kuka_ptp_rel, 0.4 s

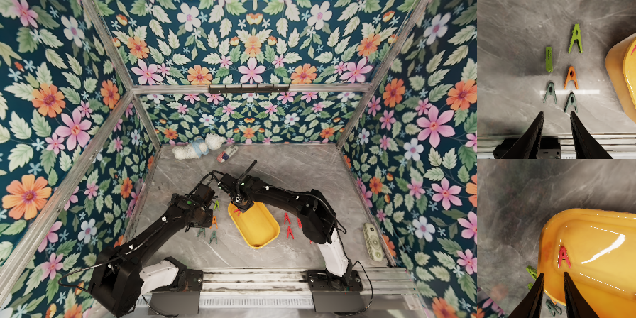R joints 55 123 101 -56 14 106, 300 55 90, 31 4 -95, -74 -61 -27, 28. L joints -29 69 46 -56 -5 -26, 203 215 103, 19 -1 -98, -2 -100 0, 37. Camera -109 54 904, 63 1 -77, 0 -100 -1

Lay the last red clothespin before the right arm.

R: PTP_REL {A1 -0.08, A2 1.46, A3 -0.03, A4 0.42, A5 -0.01, A6 -0.65}
L: GRIP(37.9)
